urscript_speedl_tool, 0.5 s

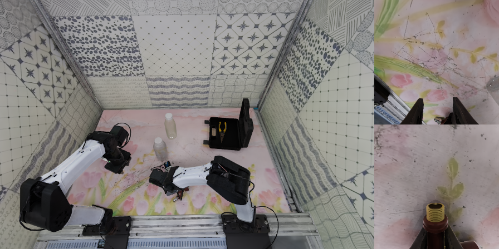R -66 863 306, 2 94 33, 92 -14 37, 19. L -311 747 345, 1 100 1, 42 -1 91, 36. Camera 879, -1 77 63, 100 1 0

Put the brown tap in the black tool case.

speedl(in_tool([0.034, 0.095, -0.025, -0.03, -0.02, 0.17]), a=5) # right
rq_move(215) # right
speedl(in_tool([0.000, 0.000, 0.000, 0.00, 0.00, 0.00]), a=5) # left
rq_move(146) # left
